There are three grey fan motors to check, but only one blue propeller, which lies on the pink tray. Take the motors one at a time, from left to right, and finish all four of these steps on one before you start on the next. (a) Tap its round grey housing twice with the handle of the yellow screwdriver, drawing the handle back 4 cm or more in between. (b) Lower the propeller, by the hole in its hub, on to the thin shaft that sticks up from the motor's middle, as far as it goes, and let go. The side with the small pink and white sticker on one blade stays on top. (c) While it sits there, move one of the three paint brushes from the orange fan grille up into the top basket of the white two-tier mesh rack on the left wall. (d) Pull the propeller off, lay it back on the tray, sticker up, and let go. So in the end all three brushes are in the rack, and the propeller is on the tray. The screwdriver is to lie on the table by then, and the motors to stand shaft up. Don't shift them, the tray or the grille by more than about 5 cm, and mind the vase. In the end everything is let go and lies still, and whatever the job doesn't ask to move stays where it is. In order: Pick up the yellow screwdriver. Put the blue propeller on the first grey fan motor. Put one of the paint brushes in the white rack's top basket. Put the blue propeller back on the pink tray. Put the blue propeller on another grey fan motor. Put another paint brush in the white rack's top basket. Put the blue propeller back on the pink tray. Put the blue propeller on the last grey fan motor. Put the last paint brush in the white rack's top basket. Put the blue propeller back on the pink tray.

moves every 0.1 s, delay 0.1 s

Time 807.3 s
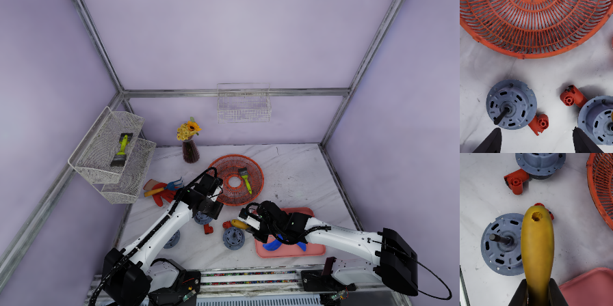C548 R517707320442579522536500593020 L480691340517593532588500452063

R496530496501499505490
R499522497502499505490
R505520494
R509519493
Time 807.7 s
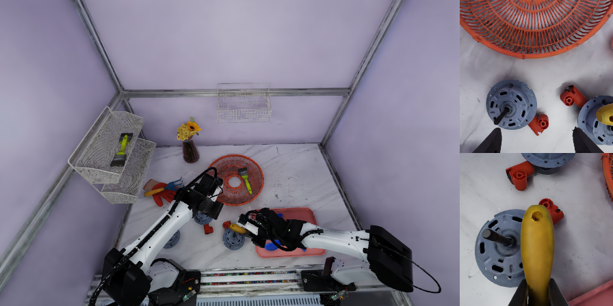C548 R515711321437574524536500593020 L480691340517593532588500452063

R512496498497499497490
R514472503496499496490
R514453512496498496490
R510437520498497499490
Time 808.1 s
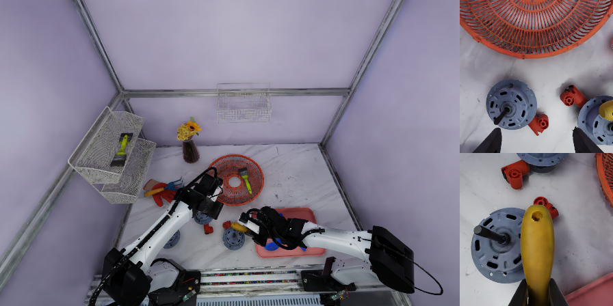C548 R517708323440576525538500593020 L480691340517593532588500452063

R506456510499495500490
R507484496497494498490
R502517477495494497490
R495529469495494498490
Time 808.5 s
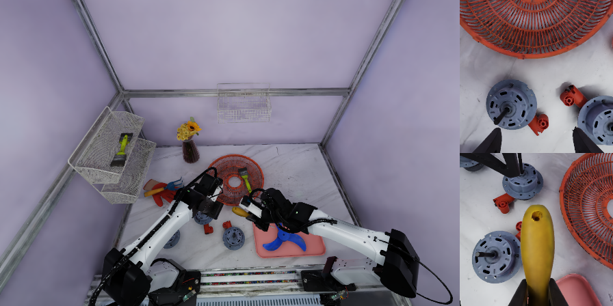C548 R518693330440575527539499592020 L480691340517593532588500452063

R491538468497495499490
R491541473
R492541486
R492541493501501504490
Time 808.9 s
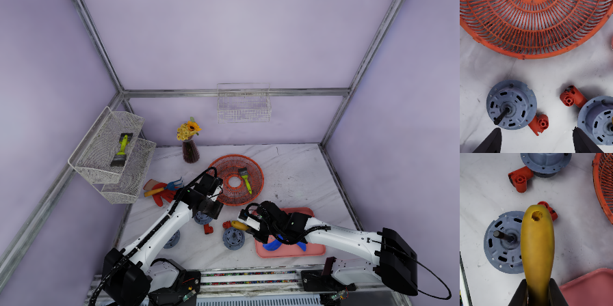C548 R517707320442579521534500594020 L480691340517593533588500452063

R496532498501501505490
R499523498502500506490
R505522495
R500500500500500500490
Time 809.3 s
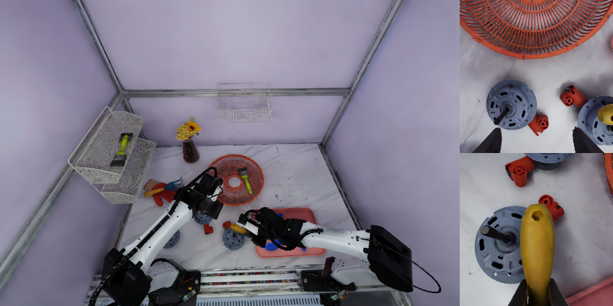C548 R516711321440576524536500593020 L480691340517593533588500452063

R500500500
hold
R501501498
R500502497
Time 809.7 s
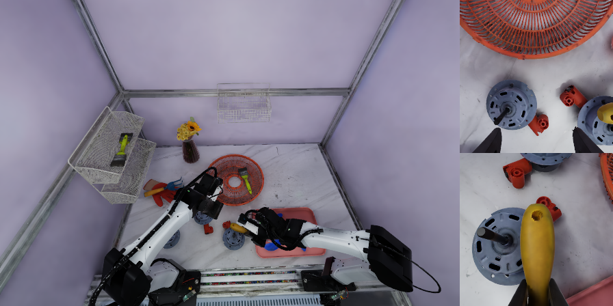C548 R516711321440577524537499593020 L480691340517593532588500452063

R499501498
R499501498
R502489504
R504476509
R510468519500500500490
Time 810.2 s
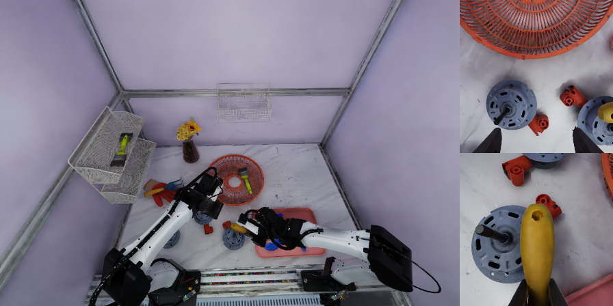C548 R517709322442578524538500593020 L480691340517593532588500452063

R516465524500501501490
R515475515
R520488513499499500490
R524498515499500499490
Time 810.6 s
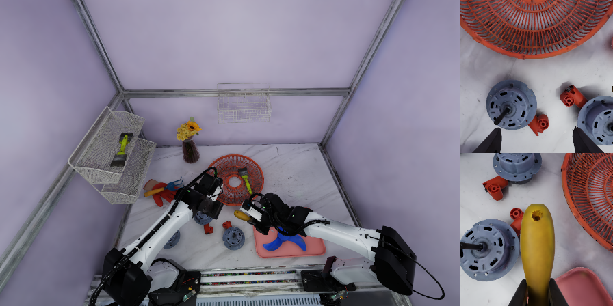C548 R520701331442577527542499591020 L480691340517593532588500452063

R529500521499501500490 L510503497
R531499527500503500490 L520505494
R528500526500502501490 L532508491500500500505
R526500525500501501490 L537509491500499500505
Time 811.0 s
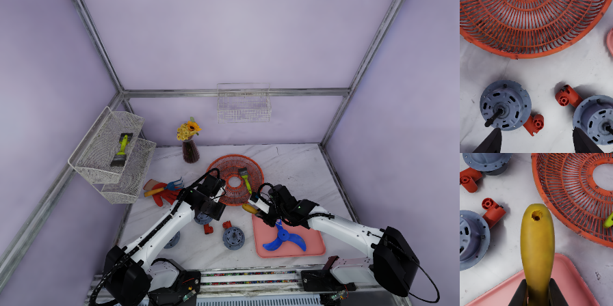C548 R532702341446579530549500587020 L485693337518594530586500450065

R525501526500501501490 L539509493
R525501527500501501490 L539508495502496499500
R525501527500501501490 L539507495503496499500
R525501527500501501490 L540507495503495499500
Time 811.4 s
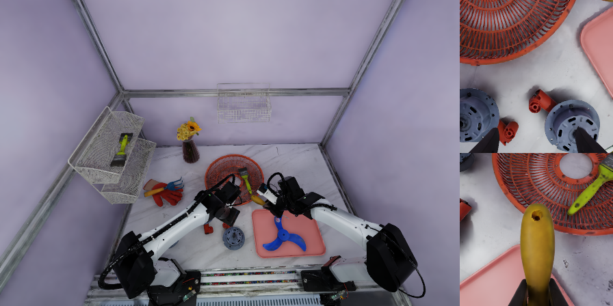C548 R540704350449579533555500584020 L497696334518594528585499447068

R525502527500501501490 L540507495503495499500
R525502527500501502490 L540508495502495500500
R525502527500501502490 L539508495502496500500
R525502527500502502490 L539508495502496500500
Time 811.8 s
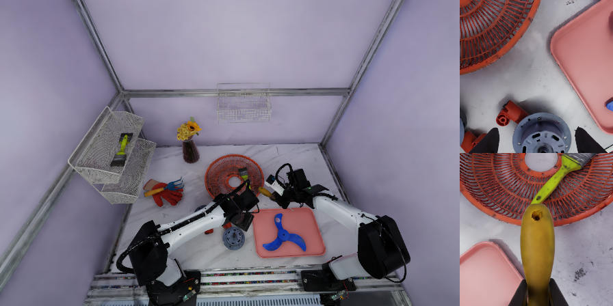C548 R551705362452580537562501579020 L513700330518594527584499446068

R525502527500502502490 L539509494503496500500
R524503527500502502490 L539509493503496500500
R524506527500502502490 L539510493502496500500
R524509527501502502490 L539510493502497500500
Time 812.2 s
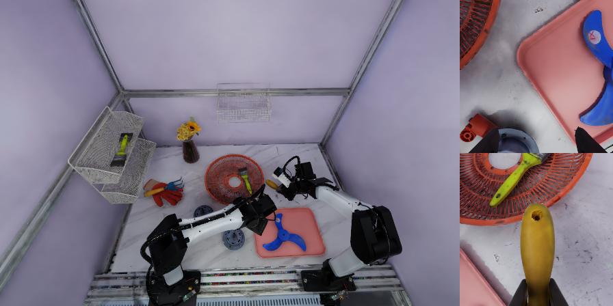C548 R560707372455580540567501575020 L525702328518594527584499446068

R524512526501502502490 L538510493502497500500
R524513528502502502490 L538511492502497501500
R523512530503502502490 L538511491502497501500
R523511532503502503490 L537512491502497502500
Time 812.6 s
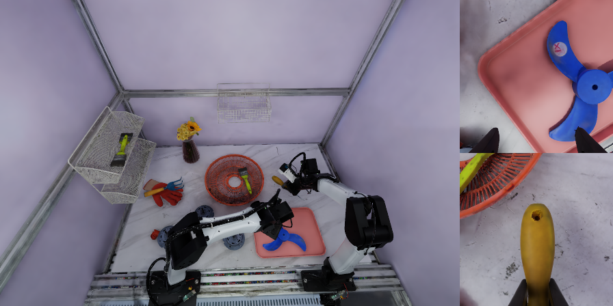C548 R569712380458581541572502570020 L539705325520594527584498445068

R520511530503502503490 L531513491501497503500
R517511526504501503490 L525513492501497504500
R512510520503500503490 L517512494501497504500
R505505512503498503490 L506509497502497504500
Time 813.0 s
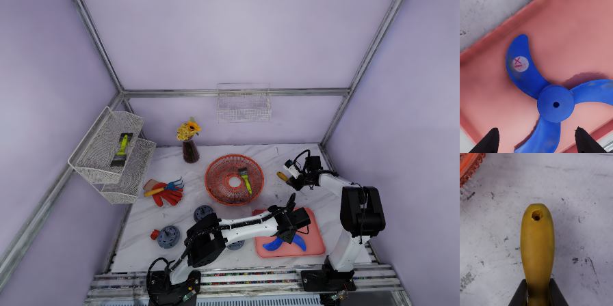C548 R578718390461581543576502565020 L554708322522594527583497445068

R500505508503498502490 L503508498502498505500
R497505505503497502490 L503508498502498505500
R497508504503497502490 L506508498502498504500
R497510502502497502490 L504510497501498505500
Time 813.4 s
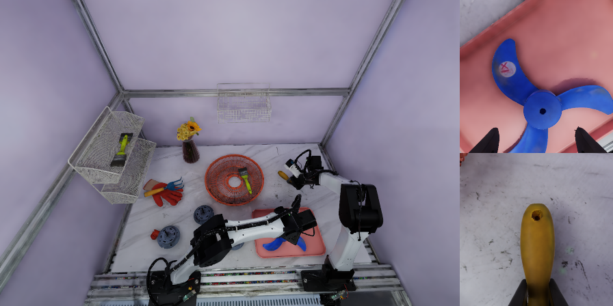C548 R579720392461580545576501565020 L558709321522594528584497445068

R497510500501498503490 L501510497501498505500
R497508499501498503490 L499509499501498504500
R497509497500498503490 L495508499501498504500
R497512496500498503490 L494507499502498504500
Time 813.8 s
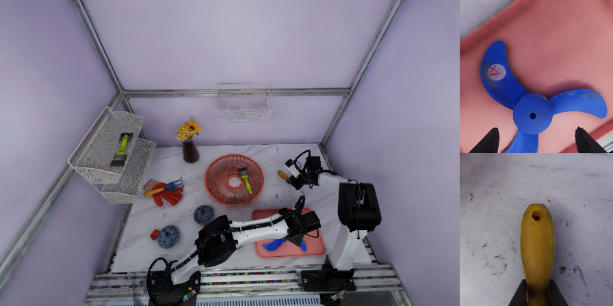C548 R579721394461579546576500565020 L560710320521594527584497445068

R497515495499498502490 L494507500502499504500
R497514494499498502490 L494507500502499504500
R497512493499498502490 L494507500502499504500
R497509493499498502490 L494507500501499504500
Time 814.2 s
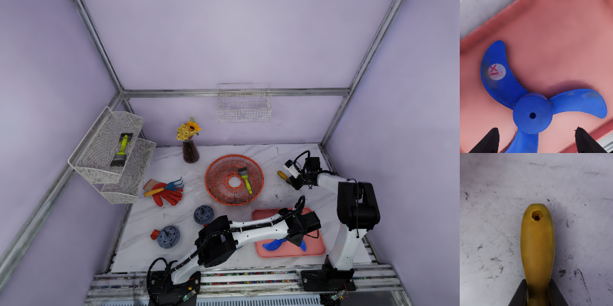C548 R579722394461579546576500565020 L560710320521594528584497446068

R497508493499498502490 L495506500501499504500
R497507493499498502490 L496504500
R497507493499498502490 L498501500
R497506494499498502490
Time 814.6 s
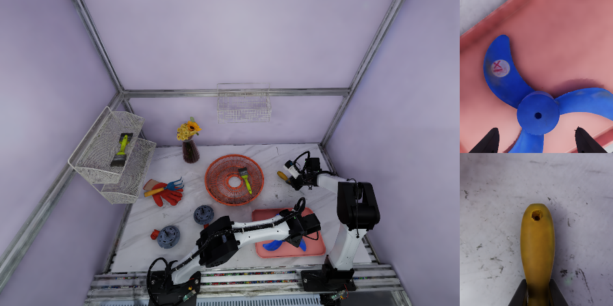C548 R579724393460579546576500565020 L558712320516594529584502446068

R498503497 L501497500
L501497500
L502497500
L502498500
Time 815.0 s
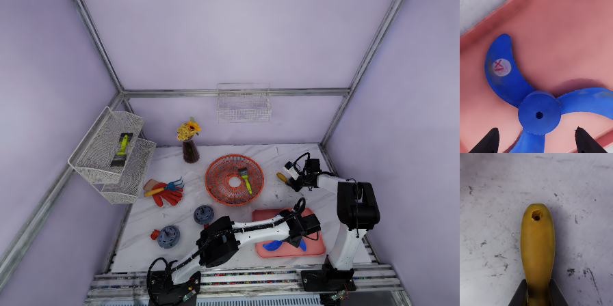C548 R578724393459579545575501566020 L558712320516594529584502446068

L501498500
hold
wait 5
R500501499499500500521 L500504500499500499500
R500501499499500500521 L500508500
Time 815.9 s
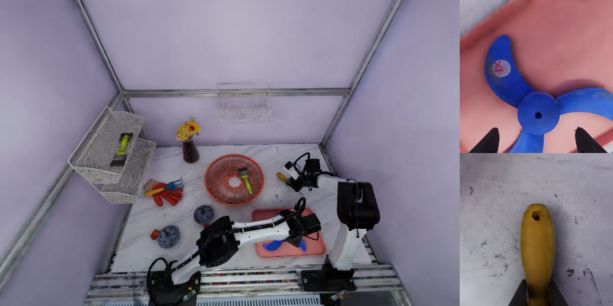C548 R578724393458579545575501566022 L559712320517594529584502446068

R500489499500500500520 L500517499499500498500
R501476499 L500523499499500497500
R508463497500500500506 L501521499499500497500
R513452497501500500506 L504513500499500496500
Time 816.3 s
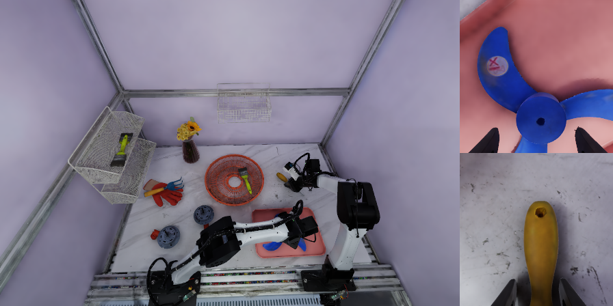C548 R578724391458580542575504567044 L557719320515595529584502446068

R516445499503500500500 L507506501499500495500
R514449498504500500500 L505506500499500496500
R507464497 L502506499
R505472494 L501505499
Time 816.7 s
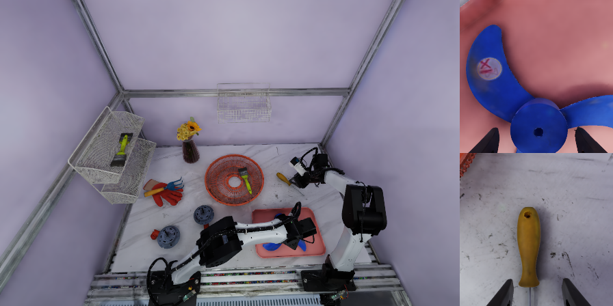C548 R584713391458579545575503566047 L558720320518594529584500446068

R506475495 L501503499
R508472497 L500503499
R508469499503499499500 L499504499
R507468500504499499500 L499504499
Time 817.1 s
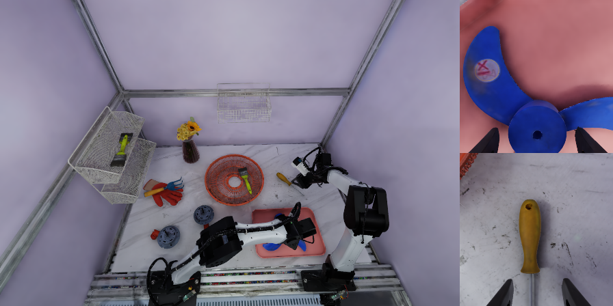C548 R586712389458580542575505566047 L559720320519594530584500446068

R505470500504499499500 L499503499
R505471499504499499500 L500502499
R505471499504499499500
R504473500504499499500
